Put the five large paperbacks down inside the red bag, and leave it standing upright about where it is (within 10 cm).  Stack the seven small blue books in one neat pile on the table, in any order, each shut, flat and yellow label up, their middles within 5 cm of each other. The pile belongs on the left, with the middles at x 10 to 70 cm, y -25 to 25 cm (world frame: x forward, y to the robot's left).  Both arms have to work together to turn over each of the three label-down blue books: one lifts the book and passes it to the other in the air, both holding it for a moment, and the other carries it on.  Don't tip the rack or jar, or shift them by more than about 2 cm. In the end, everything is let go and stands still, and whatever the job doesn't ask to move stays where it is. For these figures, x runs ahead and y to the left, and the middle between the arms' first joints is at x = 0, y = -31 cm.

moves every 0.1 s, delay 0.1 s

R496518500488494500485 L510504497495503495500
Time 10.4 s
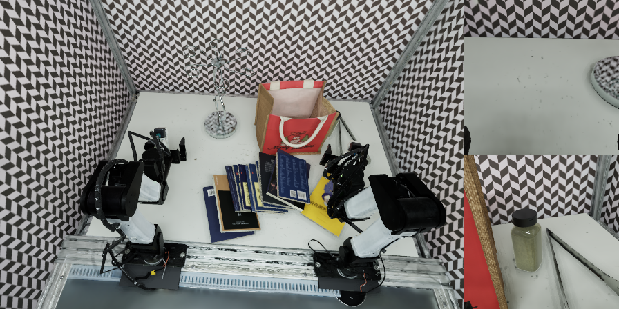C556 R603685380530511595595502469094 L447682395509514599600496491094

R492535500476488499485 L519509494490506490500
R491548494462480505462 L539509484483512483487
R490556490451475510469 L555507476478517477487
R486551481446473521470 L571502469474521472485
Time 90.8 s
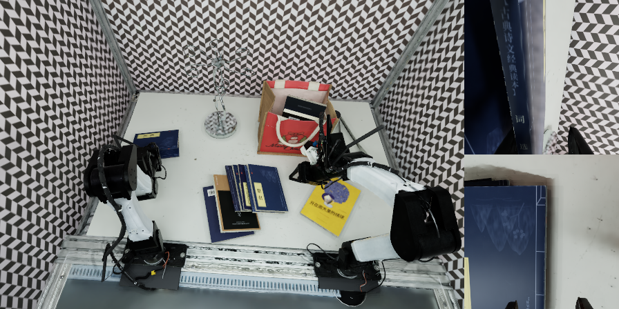C556 R559698354449583522586550511035 L424701393487534593493406533030

R499502492494500501500 L507519452486502499500
R499502493495500501500 L505498461490501499500
R499501495 L504487469492501499500
L502485481496500500500
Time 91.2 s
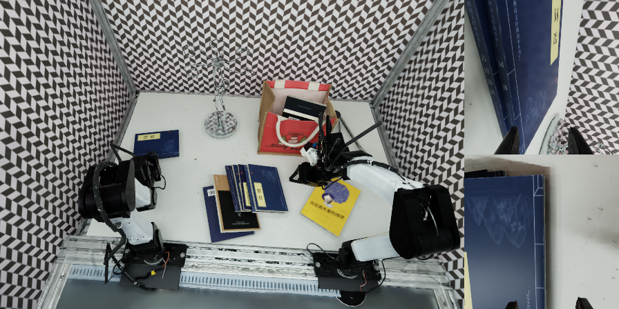C556 R559698352449584517586551508035 L426693385487533594494405532030

L501489488497500500500
L500507491494500499500
L500515492492500499500
L500516493493500499500
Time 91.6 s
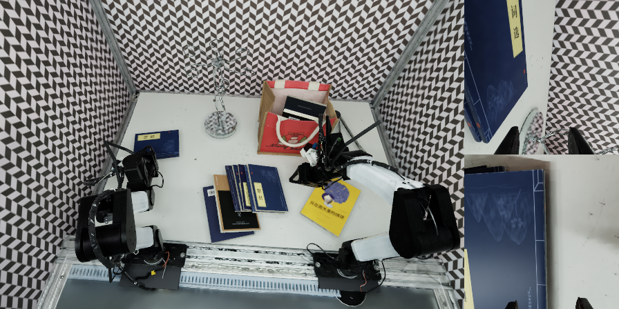C556 R558698352448584517586551508035 L426687384487529595494404529030

L500515493493500499500
L500513494494500499500
L500513494494500499500
L500510495496500499500
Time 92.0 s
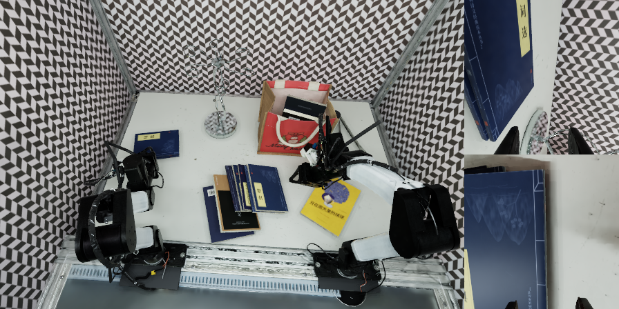C556 R558698352448584517586551508035 L426689383487533594494405532030

L500506496
L499504497
L500503498
L500503498
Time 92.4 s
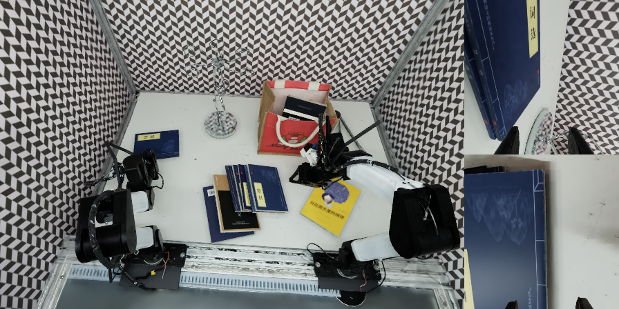C556 R558698352448584517586551508035 L425690383487534593493406533030

L501503498
L501503498
L501502499
hold
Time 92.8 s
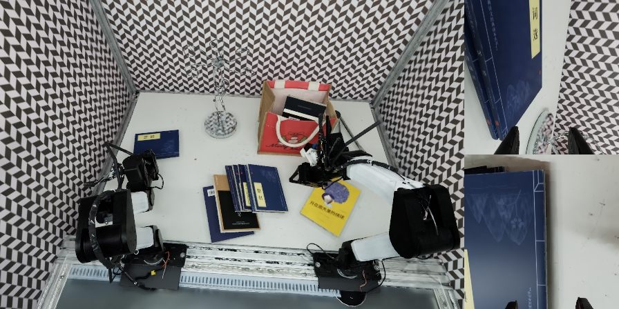C556 R558698352448584517586551508035 L426691382487535593493406534030

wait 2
R498506502502500499500 L512505496495507501500
R496512503503500499500 L523510491491514503500
R493521502503501499500 L543509480487525504500
R491531498 L559507472484533505500
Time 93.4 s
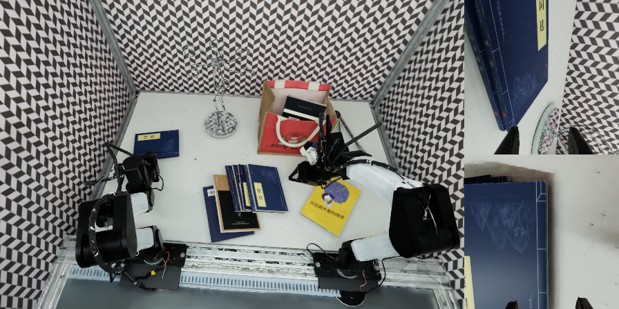C556 R557699354448583520585552509035 L430691380495539592498408539030

R489533495 L574500466484542506500
R489530495 L580495463484546506500
R488522495500501498500 L581495461484548506500
R488517495 L582496460485548506500
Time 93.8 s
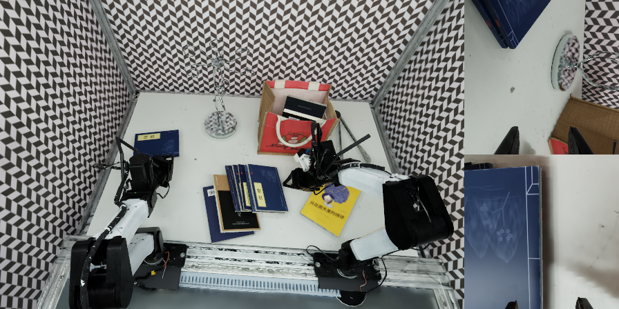C556 R553708352448583518585552509035 L454686373531547583521412542030

R489511497 L581495459487548506505
R491508496499502498500 L581491460489548505505
R495506496498501499500 L579486462492548504500
R498505497 L579483463494547503500
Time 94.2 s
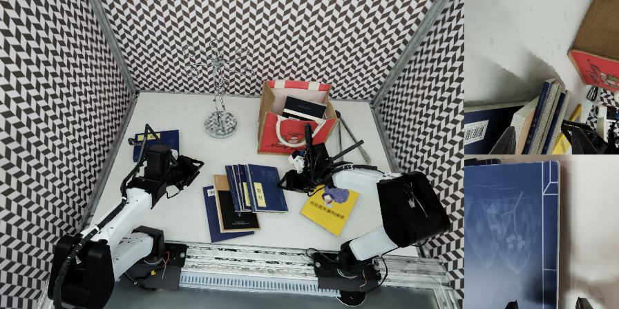C556 R549709352447583519585552509035 L482684363564557552545418535035

R500505497 L576483469498543501500
R500504497 L573483474501540498500
R500503497 L557501481500529498500
R500503497 L544516485498520498500
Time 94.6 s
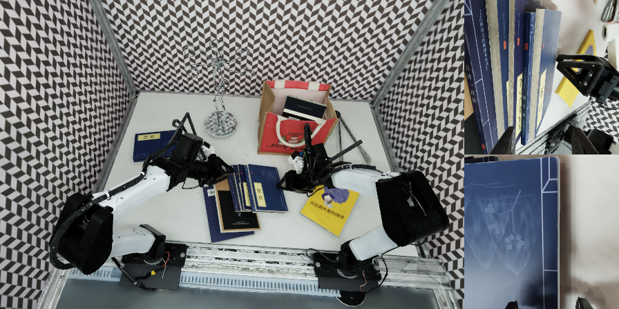C556 R549709352447583518585552508035 L507681355579559519557419515035

R500503497 L528527492499509499500
R500503498 L519530499500503499500
R501503498 L511523500
R501503498 L508515501501500500500
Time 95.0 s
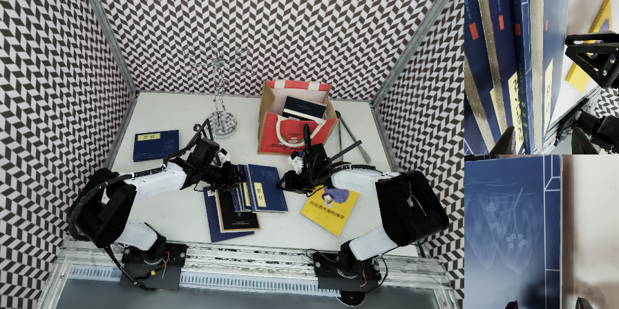C556 R549709351447583518585552508035 L513692352579560510559420514035

R501503499 L506503502
R501502498 L505498503501500499500
R501502498 L503499502
R501501498 L502500501
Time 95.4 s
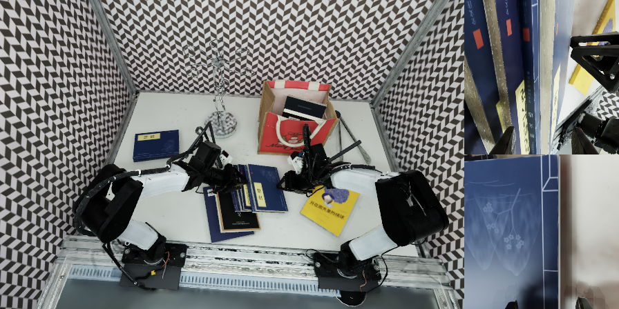C556 R549710351448584518585551508035 L514693353580559511558419512035

R500501499 L502500501
hold
hold
L502499500
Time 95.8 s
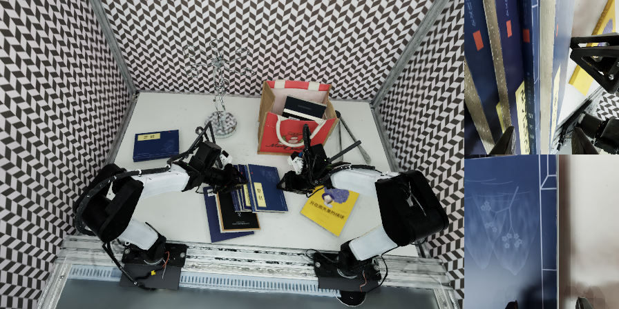C556 R549710351448584518585551508035 L514693353580559511558419513035

L502498501
L502498501
L501498501
hold
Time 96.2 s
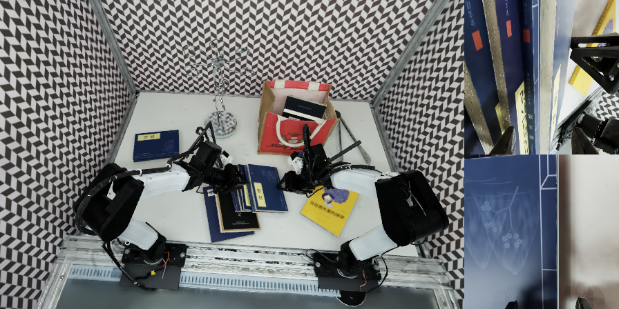C556 R549710351448584518585551508035 L514693353580559511558419513035

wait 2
L500500501
R499500500 L500501501501500500500
R494497505501501500500 L499502501
R490493509503502501500 L499503501
R486491509503502501500 L499504500
R484489509503503501500 L499504500
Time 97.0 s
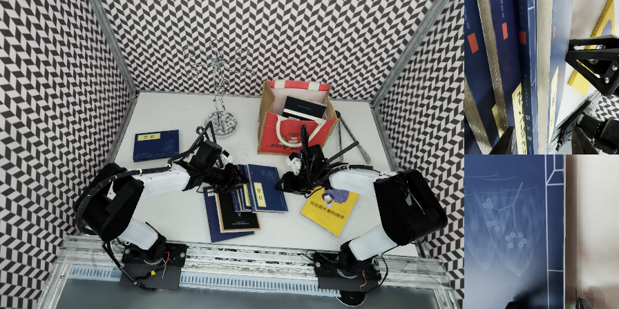C556 R547710351449584518586551507035 L515693353580559511558419513035

R479488505501502501500 L499503500
R474487500500501501500 L499503500
R469485498 L499504499
R465483497 L499504499
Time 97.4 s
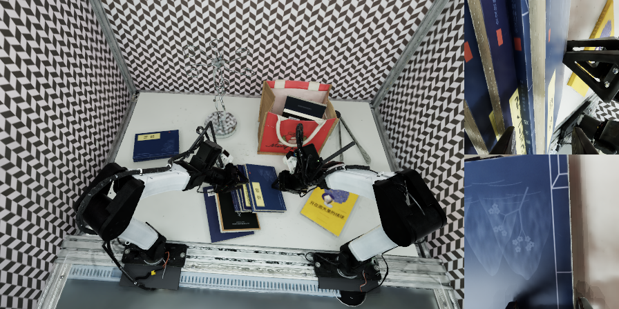C556 R543709351452585520588548505035 L515693353580558511557419512035

R463481495499498503500 L499503499
R463481495498498504500 L499503499
R469485495498498503500 L500500499500501498500
R474489496499498503500 L501496500500501496500
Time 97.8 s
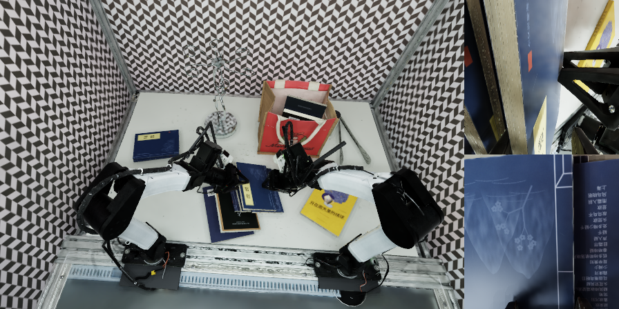C556 R534705350451585520587548506035 L515694353580559512558419513035

R481492496499498503500 L503492501501501492474
R484495495499497504500 L505490501502502488474
R485495494499496504500 L508487501503502485478
R485496493499495504500 L509485501502502484487
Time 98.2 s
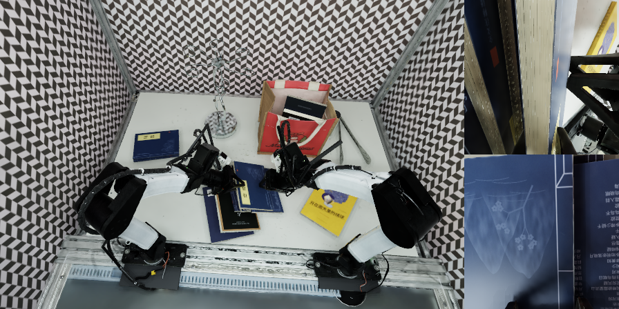C556 R533704350453586520588547505035 L513695353583555512553416513013

R494492487498492504500 L507483500502502486489
R502489482497490504500 L504483499502502489491
R516478483498489505500 L501477498501502490492
R530467486499489506500 L500469497500502489493
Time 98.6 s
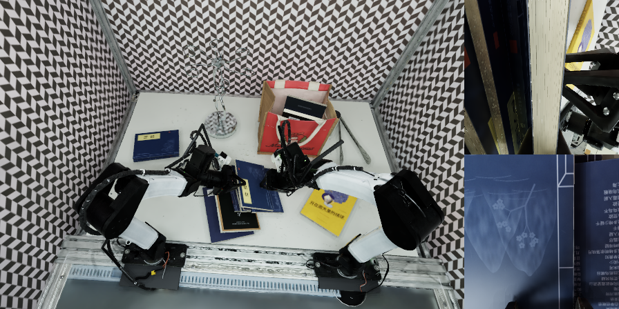C556 R534702348451585517587548509035 L514692353587547512546412512009

R545468498500493504500 L497462496499502490493
R552476504500495502500 L495457495499502491493
R542486507499498501500 L496461495500502493493
R532489509500500501500 L499465498502502494493
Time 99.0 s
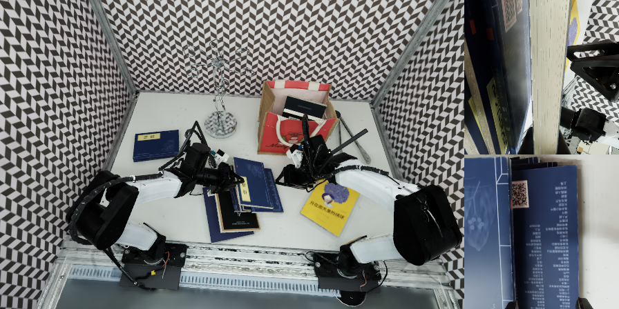C556 R550696351450585518587550506035 L512685352590543513541410513009

R515488506 L502472500502502495493
R504488504502497502500 L503477501502502495493
R499489502502497503500 L503479502502502495493
R499490502501498503500 L504479502503502494493
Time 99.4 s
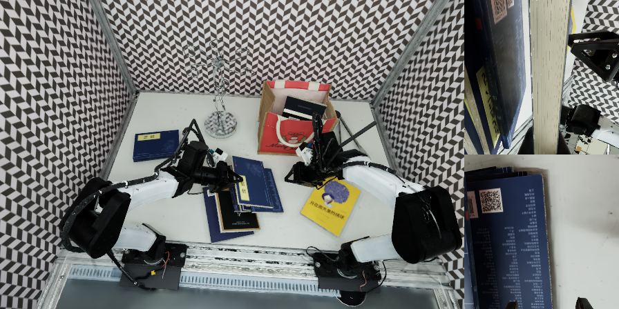C556 R554696351450585517587549507035 L511684352589543513541410513009

R499490502501498503500 L504478502503502494493
R499490503501498502500 L504478503503502494493
R499491503 L504479503503502495493
R499495501 L503485502502502496493
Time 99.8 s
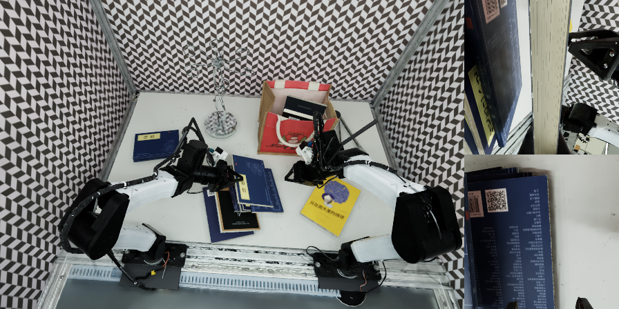C556 R554694352449584518586550508035 L512680352591540513538408511009

L501494499
hold
L500502499
L499502500
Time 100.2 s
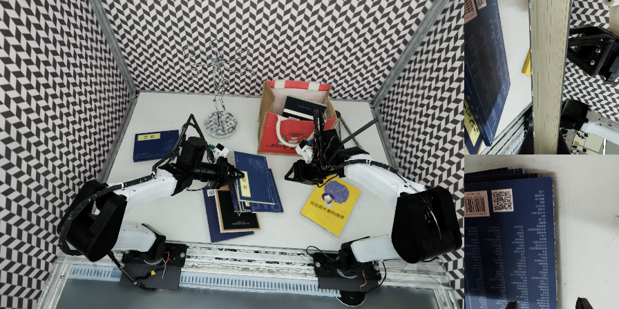C556 R554694352448584517586551509035 L513677352592537512536407510009

L499502500
L499502500
L500502500
L500502499
L500502500
L500502500
L500502499
R499506497496496500500 L491507506500493502493
R499513493491492500500 L483511512500487503493
R498516495489490499500 L464511525500476503493
R498515497489489499500 L449508536501467503493
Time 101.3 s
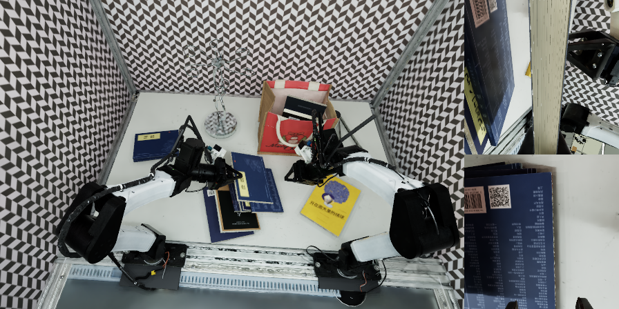C556 R554696351448585510586551510035 L508680354590540519537408515009

R498508499493492500500 L433502547504459502493
R499503501496495500500 L425499551505455501493
R500501499498498500500 L419498552506453501493
L417497551506452501493
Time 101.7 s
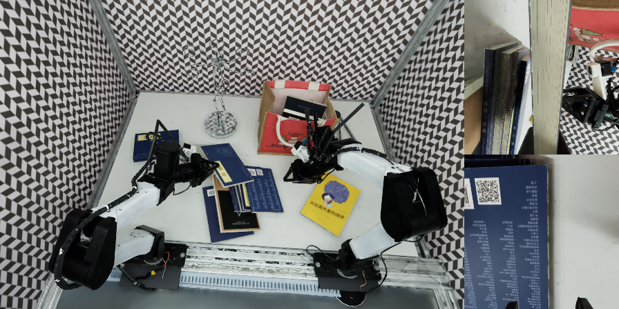C556 R554697352449586504585551513035 L484680368572540557529408528009

R500503498 L414493553506451501493
R500503498 L411489555507450501493
R500503498 L408489552508449501493
R499502499 L406490548508448501493
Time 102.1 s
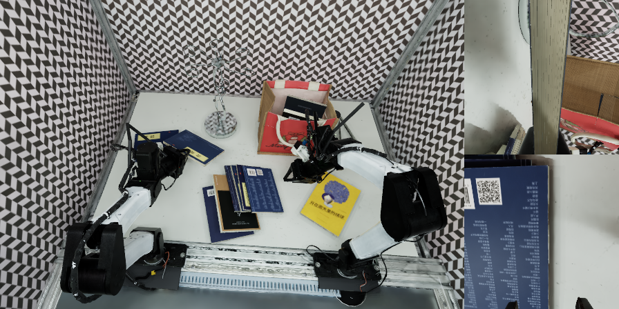C556 R554697352449586503585551513035 L457681382536539585514408537009

R499502499 L409486545509450501493
L411481544511452501493
L427480541513461501493
L441483537513469501493
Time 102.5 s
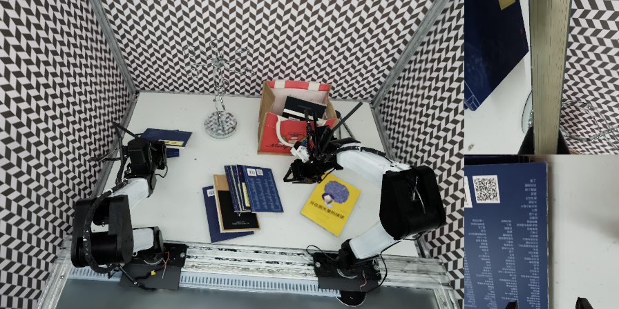C556 R554698352449586502585551512035 L432683393496539592498408539009

L465498524511482500493
L481510514508490500493
L491517506507495500493
L495521502506497501493
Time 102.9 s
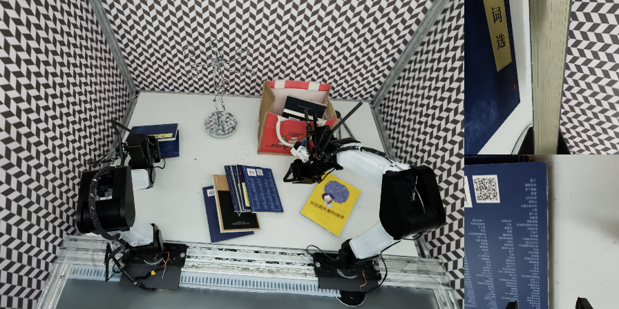C556 R554698352449586502585551512035 L425689398486537592493407536009

L495522499504497501508
L496519499503498501500
L495508501503498501518
L495506501502497501517
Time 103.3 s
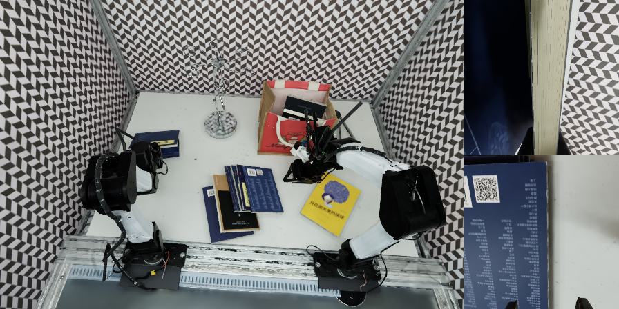C556 R554698352449586502585551512035 L426697398486537592493407536015

L496504498502498501516
L496504496503498501506
L498506488503498501500
L500508482503499501500
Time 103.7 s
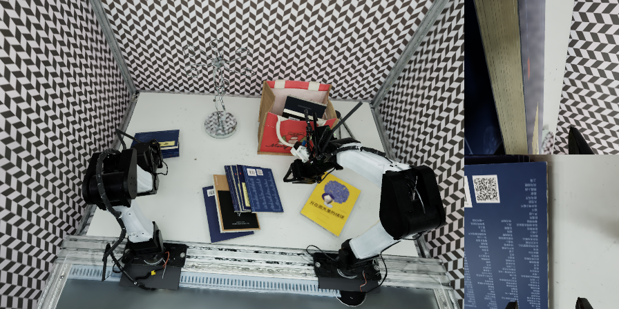C556 R554698352449586502585551512035 L426696397486534593493406533031

L501520469496499501500
L502530461490499501500
L501521457487499501500
L501504458488499501500
